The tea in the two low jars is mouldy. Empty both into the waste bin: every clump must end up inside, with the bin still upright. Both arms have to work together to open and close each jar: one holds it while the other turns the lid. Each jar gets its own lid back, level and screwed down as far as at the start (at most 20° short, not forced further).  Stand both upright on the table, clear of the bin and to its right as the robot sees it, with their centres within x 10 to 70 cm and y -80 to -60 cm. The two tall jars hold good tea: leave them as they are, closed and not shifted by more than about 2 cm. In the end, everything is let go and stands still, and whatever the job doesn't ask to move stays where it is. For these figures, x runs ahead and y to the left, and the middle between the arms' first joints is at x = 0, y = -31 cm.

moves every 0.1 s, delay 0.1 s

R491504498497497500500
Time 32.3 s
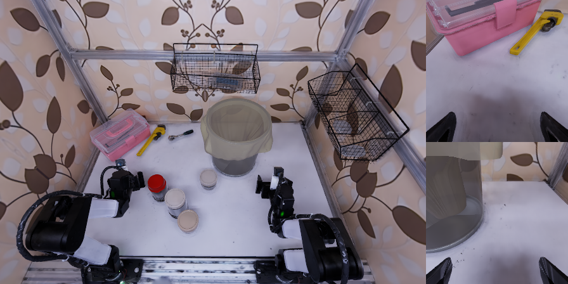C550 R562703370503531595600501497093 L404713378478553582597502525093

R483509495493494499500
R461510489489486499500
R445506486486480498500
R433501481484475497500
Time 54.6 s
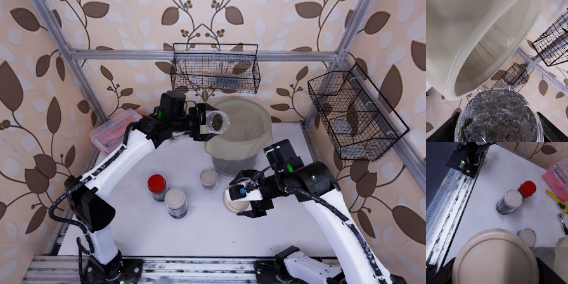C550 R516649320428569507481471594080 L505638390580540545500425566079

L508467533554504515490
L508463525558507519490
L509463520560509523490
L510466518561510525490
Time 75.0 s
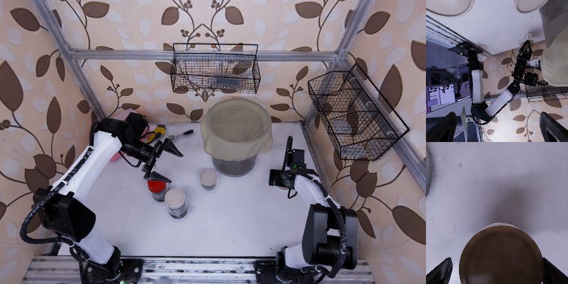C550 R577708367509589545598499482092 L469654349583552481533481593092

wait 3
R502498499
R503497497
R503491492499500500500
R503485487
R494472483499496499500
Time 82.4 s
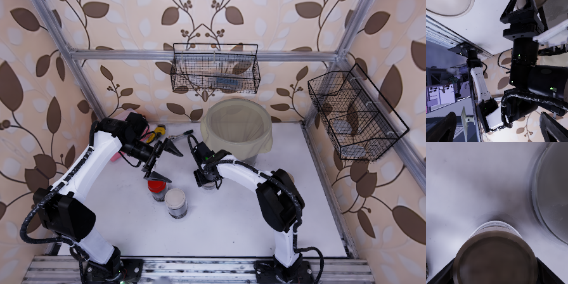C550 R496707371488593533593499537077 L469654349583552481533481593092

R500501500500500499491
R500501500500501499491
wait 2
R501501501
R501501501
R502501501
R503499499499500499490
R504496498
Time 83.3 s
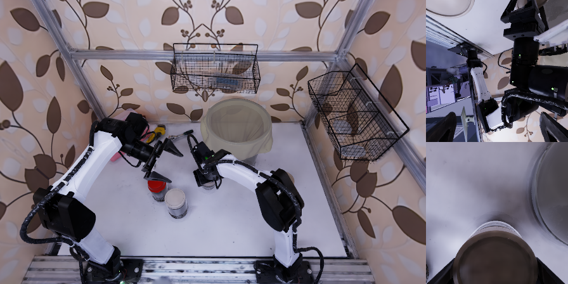C550 R495707372488593533593499536077 L469654349583552481533481593092

R503483493500499499490
R502470487501498499490
R502453474504497501490
R500436464507497504490
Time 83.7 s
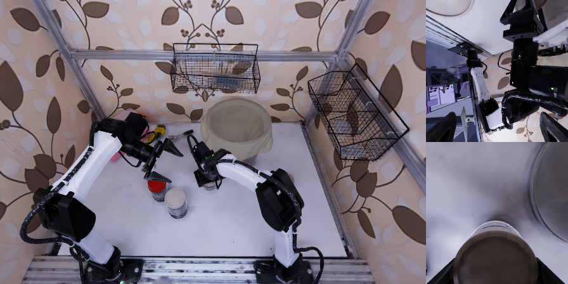C550 R497707369492595531593496537077 L469654349583552481533481593092

R497419454511501510490
R497411449514506514490
R500414448514510517490
R503421448512512519490
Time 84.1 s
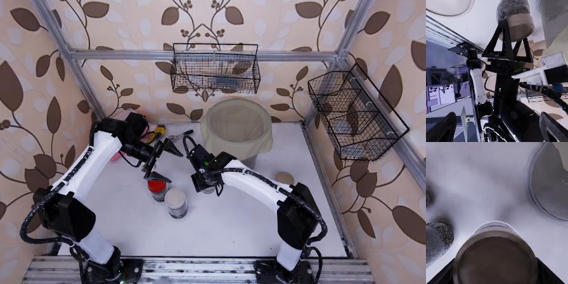C550 R494685354484590540593500536077 L469654349583552481533481593092

R506428451511511521490 L507501495497502499500
R507432453510510522490 L514502489494504499500
R507440462509508521490 L529507480490508499500
R506447469508507520490 L542510473487510499500
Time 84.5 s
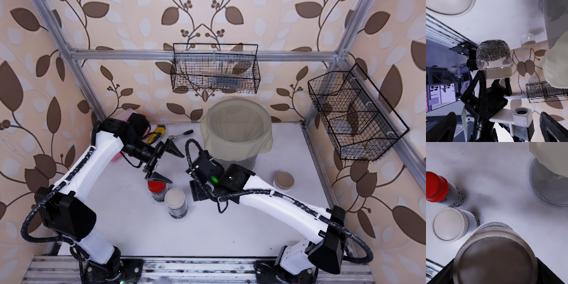C550 R494668339472583549594513531077 L472655347582552477536485592092

R506461482506506516490 L546512474489508499500
R505470490505504513490 L544513479493505498500
R504476497505503510490 L538512485496501497500
R503478499505502509490 L535509488499499497500
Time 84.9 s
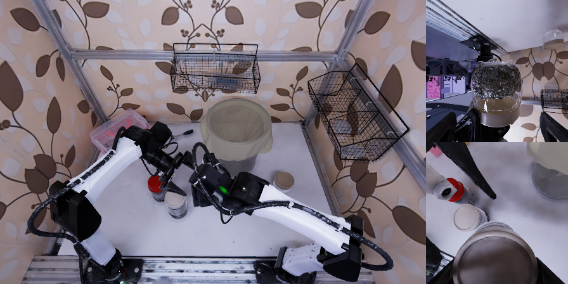C550 R495663334469580551594519527077 L486663338578551463545497589092

R502479498505501508490 L531504489501498496500
R501479498505500508490 L528498489504499495500
R501479498505500508490 L520493493505499495500
R501478498505500508490 L514491496505499496500
